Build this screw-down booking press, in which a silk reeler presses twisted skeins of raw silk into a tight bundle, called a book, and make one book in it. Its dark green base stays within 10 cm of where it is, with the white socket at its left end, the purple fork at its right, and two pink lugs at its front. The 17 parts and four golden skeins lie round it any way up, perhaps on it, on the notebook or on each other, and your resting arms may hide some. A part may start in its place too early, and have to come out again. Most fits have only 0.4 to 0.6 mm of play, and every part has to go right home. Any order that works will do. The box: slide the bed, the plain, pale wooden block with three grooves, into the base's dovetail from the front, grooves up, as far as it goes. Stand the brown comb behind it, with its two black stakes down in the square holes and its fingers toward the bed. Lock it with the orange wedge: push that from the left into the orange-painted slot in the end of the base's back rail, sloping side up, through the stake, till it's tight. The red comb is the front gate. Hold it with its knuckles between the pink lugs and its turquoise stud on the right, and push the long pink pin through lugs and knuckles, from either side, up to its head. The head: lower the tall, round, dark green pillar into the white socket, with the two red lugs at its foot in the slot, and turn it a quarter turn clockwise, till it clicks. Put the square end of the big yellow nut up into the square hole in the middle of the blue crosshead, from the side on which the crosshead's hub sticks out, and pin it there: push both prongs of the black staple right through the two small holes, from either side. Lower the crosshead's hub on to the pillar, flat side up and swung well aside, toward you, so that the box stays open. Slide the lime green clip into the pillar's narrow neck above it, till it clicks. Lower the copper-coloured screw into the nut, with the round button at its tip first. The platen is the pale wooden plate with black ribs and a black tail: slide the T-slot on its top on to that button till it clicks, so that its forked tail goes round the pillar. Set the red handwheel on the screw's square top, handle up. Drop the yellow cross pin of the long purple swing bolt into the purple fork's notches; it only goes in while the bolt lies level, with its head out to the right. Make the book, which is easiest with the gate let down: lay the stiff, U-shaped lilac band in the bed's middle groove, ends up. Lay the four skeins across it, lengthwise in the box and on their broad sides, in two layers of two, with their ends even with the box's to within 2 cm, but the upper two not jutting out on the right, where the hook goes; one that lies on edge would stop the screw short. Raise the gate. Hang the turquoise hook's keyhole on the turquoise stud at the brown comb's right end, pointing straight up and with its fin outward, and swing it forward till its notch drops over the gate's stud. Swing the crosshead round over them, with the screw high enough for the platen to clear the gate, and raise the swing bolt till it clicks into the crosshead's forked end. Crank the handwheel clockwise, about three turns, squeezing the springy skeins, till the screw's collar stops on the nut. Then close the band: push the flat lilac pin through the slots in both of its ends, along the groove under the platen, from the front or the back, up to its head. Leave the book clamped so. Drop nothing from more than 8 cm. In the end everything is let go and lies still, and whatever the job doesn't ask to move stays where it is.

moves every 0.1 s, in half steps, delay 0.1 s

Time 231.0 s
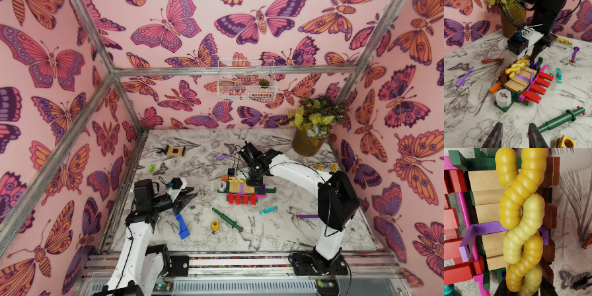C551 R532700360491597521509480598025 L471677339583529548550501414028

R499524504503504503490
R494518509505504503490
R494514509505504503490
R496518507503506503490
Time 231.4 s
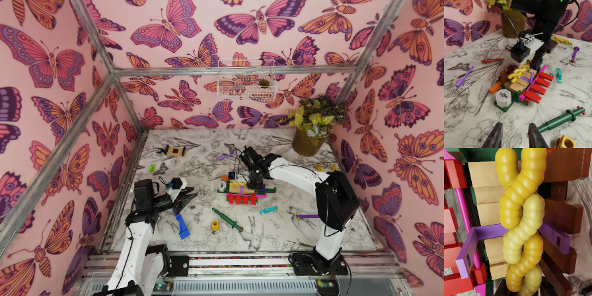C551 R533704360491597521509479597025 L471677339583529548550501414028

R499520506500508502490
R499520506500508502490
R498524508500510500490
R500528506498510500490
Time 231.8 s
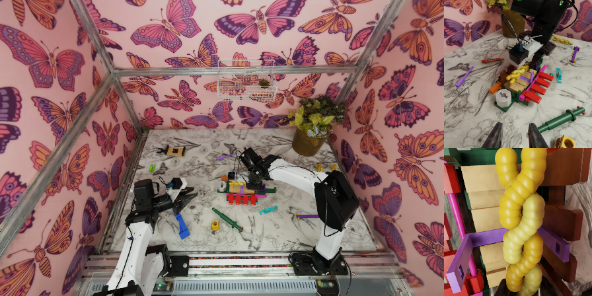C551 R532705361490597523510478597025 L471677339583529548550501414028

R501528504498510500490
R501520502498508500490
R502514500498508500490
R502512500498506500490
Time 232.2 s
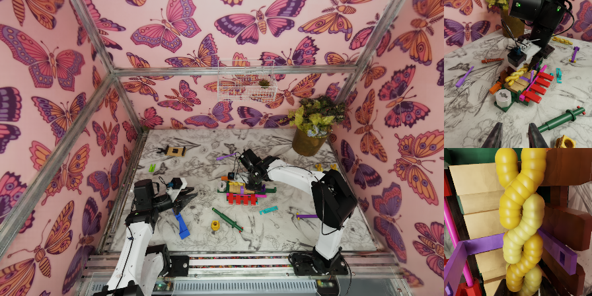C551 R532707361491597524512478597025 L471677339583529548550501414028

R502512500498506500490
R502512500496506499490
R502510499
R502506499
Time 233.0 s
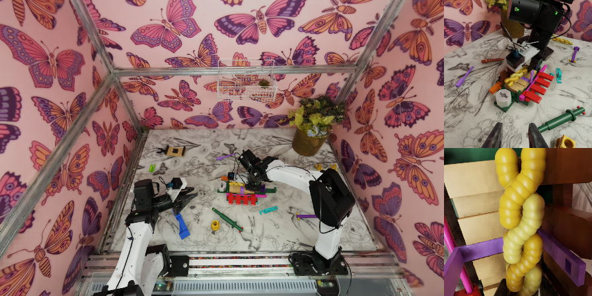C551 R532709361491597523515479597025 L471677339583529548550501414028

R500498500500498500506
R500496502500498500505
hold
hold
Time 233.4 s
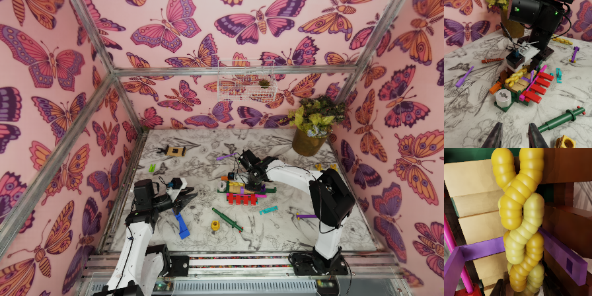C551 R532709361492597522515479597031 L471677339583529548550501414028

R500496502
R499496504
R498488500
R500482494
R501468490
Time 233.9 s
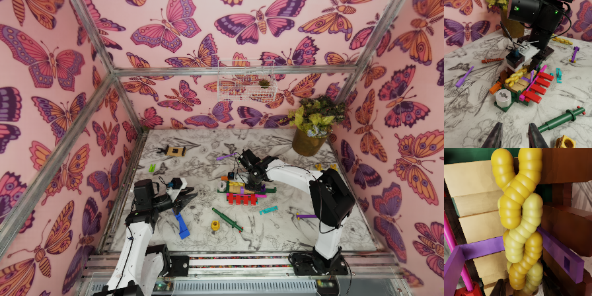C551 R532709361492597522515479597031 L471677339583529548550501414028

R501454488
R502426486503502503500
R502406484503502505500
R530416479501516504500
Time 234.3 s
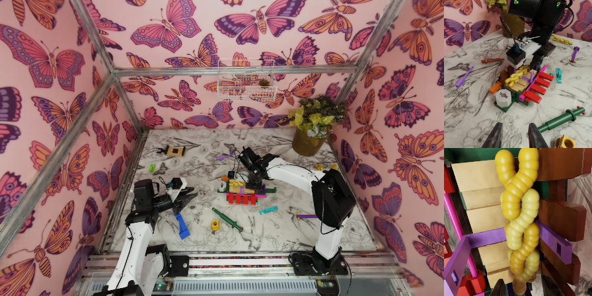C551 R533704360493597521515480597031 L471677339583529548550501414028

R561436472497530505500
R563468471495530503500
R576488470491536502500
R583502468489540501500
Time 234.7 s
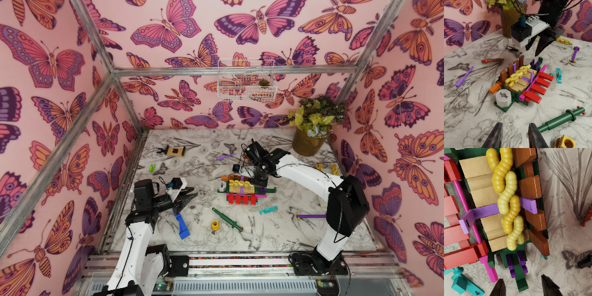C551 R538694358492597523525479595031 L471677339583529548550501414028

R569506472491534502500
R575502472493538504500
R577498472494542507500
R565500473495534505500
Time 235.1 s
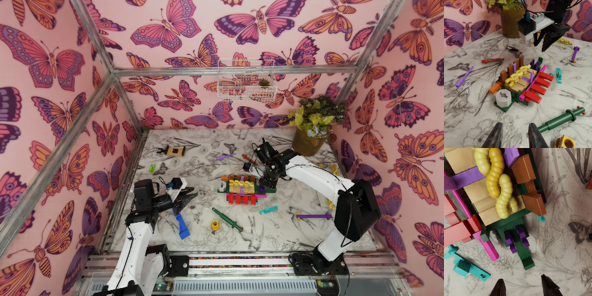C551 R549694355496598520541483590031 L471677339583529548550501414028

R569500474493538504500
R571502471492540506500
R559504470492534506500
R568502468492536506500
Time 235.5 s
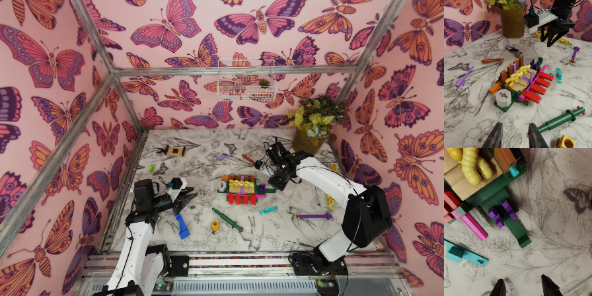C551 R560694353498598519557486581031 L471677339583529548550501414028

R570502468492538508500
R557504469492532506500
R564506467492536506500
R566504467492538508500
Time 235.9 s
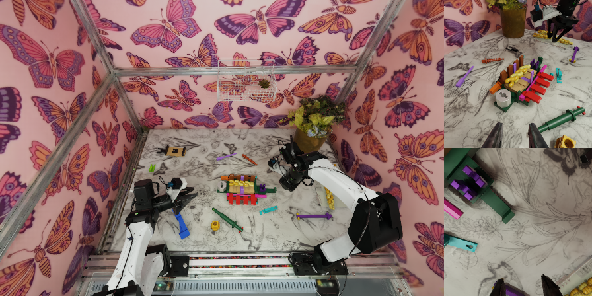C551 R571694351500599516572488569031 L471677339583529548550501414028

R554506468492532506500
R564504469492536506500
R565506465492538508500
R552506466492530508500
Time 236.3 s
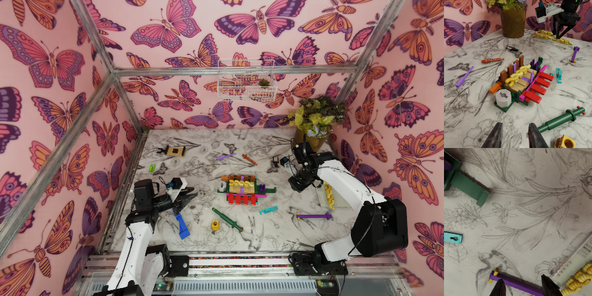C551 R581694349501599514583491555031 L471677339583529548550501414028

R560506466492534506500
R562506466492536508500
R550506467492530508500
R558506465492534508500
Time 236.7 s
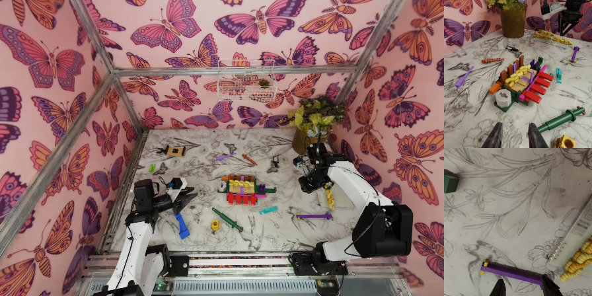C551 R592694346501599511592495539031 L471677339583529548550501414028

R559506464492536508500
R545506468492530506500
R556506467492534506500
R560506468492536508500
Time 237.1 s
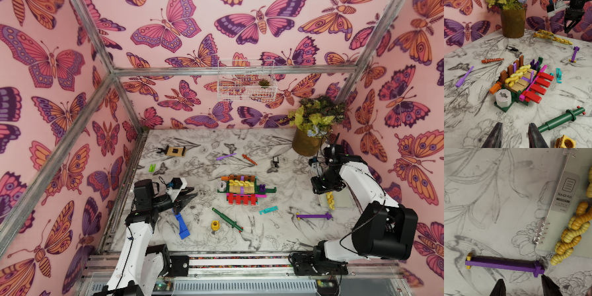C551 R602694343501600508598497522031 L471677339583529548550501414028

R546506473492530508500
R556506475492534508500
R554504481492534508500
R547502485494530507500
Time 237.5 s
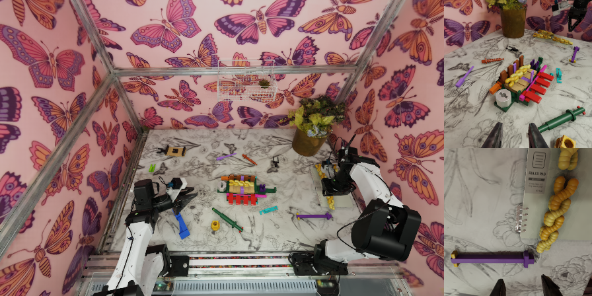C551 R612694340500600504600500505031 L471677339583529548550501414028

R543510484495528505500
R531520485497522505500
R528524489497520505500
R525526490497518505500
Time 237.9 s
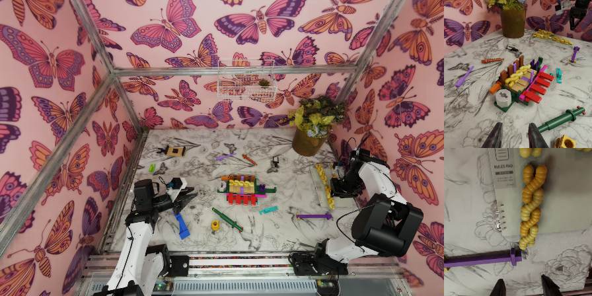C551 R619695338499600502600501491031 L471677339583529548550501414028

R514520493497512505500
R503522497499508504500
R497524497499504504500
R497526497
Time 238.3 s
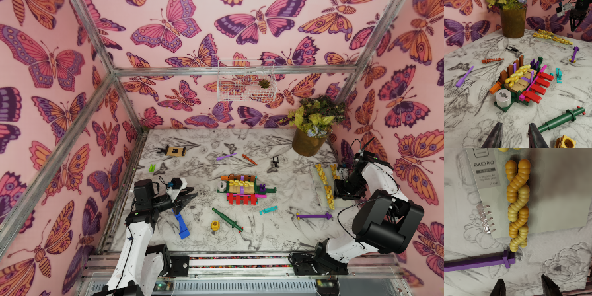C551 R622698337499600501599501486031 L471677339583529548550501414028

R493532494499504504500
R494534492499504504500
R494534492499504504500
R493528494499504504500
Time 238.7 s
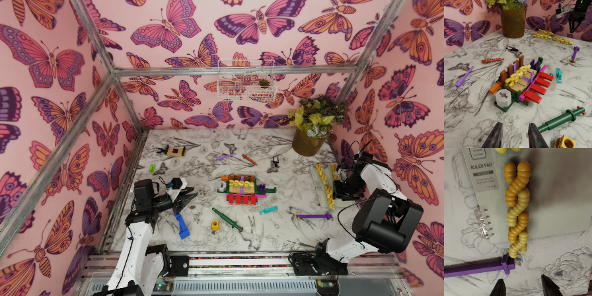C551 R623700338499600501599501486031 L471677339583529548550501414028

R493522494499504504500
R493518494499504504500
R492516492497504505500
R492516492497504505500
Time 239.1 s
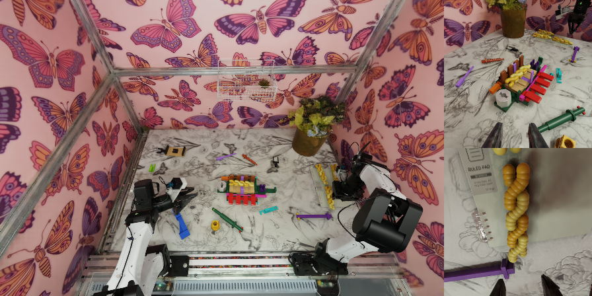C551 R623701338499600502599501485031 L471677339583529548550501414028

R492514490497504505500
R492512492
R495506495
R496502499
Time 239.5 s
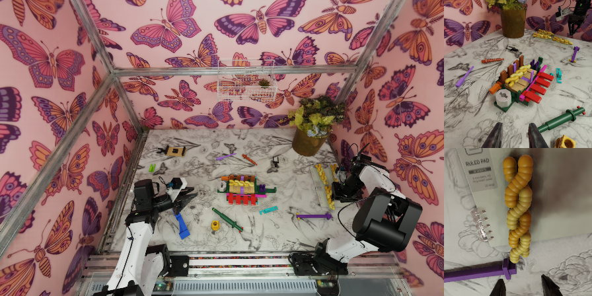C551 R622703337498600500599502484031 L471677339583529548550501414028

hold
hold
hold
R502514500500500500513
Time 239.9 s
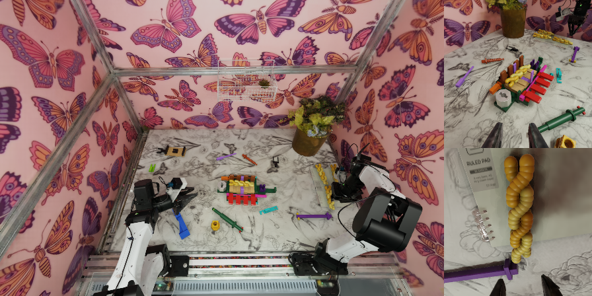C551 R622703337497600501599503483031 L471677339583529548550501414028

R501526502500500500513
R503536503500500500507
R503538505
R504524507
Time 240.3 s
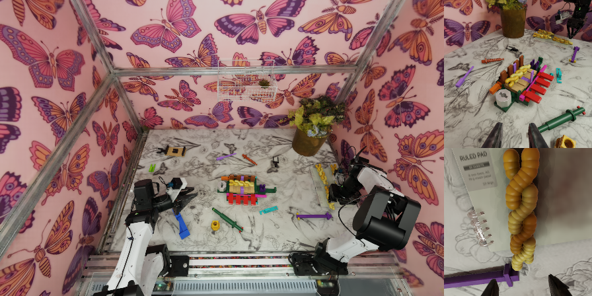C551 R621707336496600499599504483043 L471677339583529548550501414028

R506520508
R506518510
R504522507
R503516505
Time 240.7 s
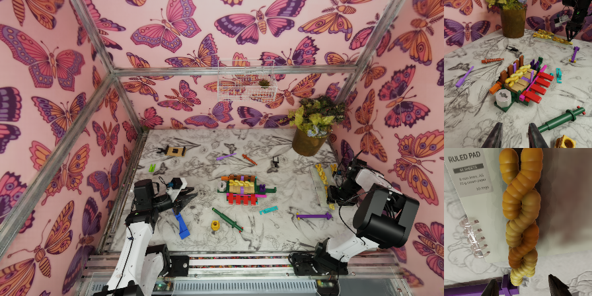C551 R622711337497600500598503483043 L471677339583529548550501414028

R503514505
R503514505
R503516503
R501518502
